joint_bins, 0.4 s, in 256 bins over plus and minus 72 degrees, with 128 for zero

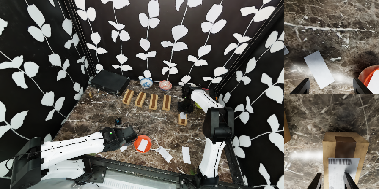R joints 7 122 98 -65 0 11, 410 -257 58, 2 0 -100, -9 -100 0, 32. L joints -58 72 44 -46 -22 -68, 182 128 84, 43 -2 -90, 21 -97 12, 69. Camera -61 19 797, 64 2 -77, 7 -100 3

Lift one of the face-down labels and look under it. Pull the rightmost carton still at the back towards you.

130 123 135 125 129 131 199 140 135 130 127 140 123 195
